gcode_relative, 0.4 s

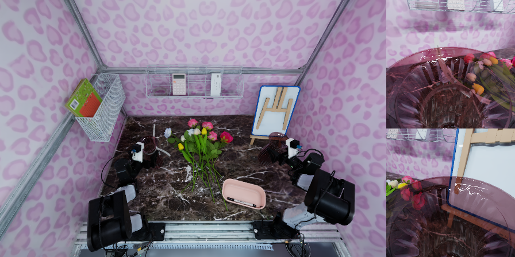R 358 -370 163, 90 42 -13, 42 -91 -1, 92. L 347 302 165, 92 -36 -13, -36 -93 0, 92. Camera -103 68 885, 63 0 -77, -1 -100 -1

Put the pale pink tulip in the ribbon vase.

T1 G91 G1 X-50.7 Y-18.9 Z6.8 A-0.2 B0.7 C0.2 S73.3
T2 G91 G1 X-52.7 Y16.5 Z7.9 A0.5 B0.8 C-0.5 S72.1
